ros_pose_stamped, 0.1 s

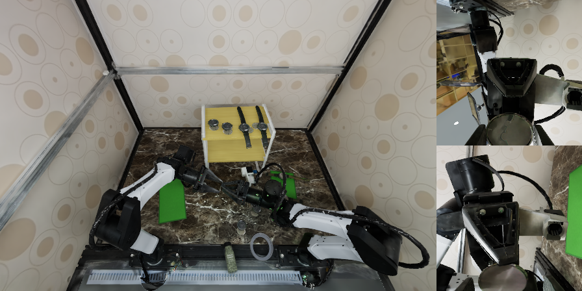R 203 22 226, 33 94 -4, 13 -9 -99, 56. L 208 50 229, -27 -94 -22, 94 -31 15, 39. Camera -119 53 876, 64 0 -77, 0 -100 1
right_pose: {position: {x: 0.2025, y: 0.0218, z: 0.2262}, orientation: {x: -0.720, y: 0.066, z: -0.167, w: 0.671}}
right_gripper: {position: 0.0560}
left_pose: {position: {x: 0.2085, y: 0.0496, z: 0.2287}, orientation: {x: 0.659, y: 0.419, z: -0.468, w: 0.413}}
left_gripper: {position: 0.0387}

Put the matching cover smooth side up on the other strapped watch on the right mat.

right_pose: {position: {x: 0.2037, y: 0.0241, z: 0.2301}, orientation: {x: -0.713, y: 0.063, z: -0.175, w: 0.676}}
right_gripper: {position: 0.0508}
left_pose: {position: {x: 0.2084, y: 0.0495, z: 0.2290}, orientation: {x: 0.660, y: 0.419, z: -0.468, w: 0.412}}
left_gripper: {position: 0.0352}
